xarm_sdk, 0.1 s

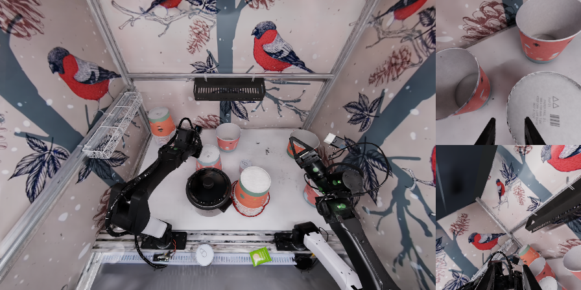R 226 -200 440, 77 52 36, 60 -42 -68, 27. L 401 172 201, 72 -21 -66, -38 -92 -12, 27. Camera -152 55 849, 66 1 -75, 1 -100 0
right.set_servo_cartesian([226.4, -200.0, 440.2, -62.1, -39.6, -74.6])
right.set_gripper_position(253)
left.set_servo_cartesian([401.4, 172.0, 200.7, -169.4, -47.7, -30.6])
left.set_gripper_position(252)

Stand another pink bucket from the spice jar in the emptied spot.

right.set_gripper_position(257)
left.set_servo_cartesian([411.4, 170.2, 174.4, -169.4, -47.8, -30.5])
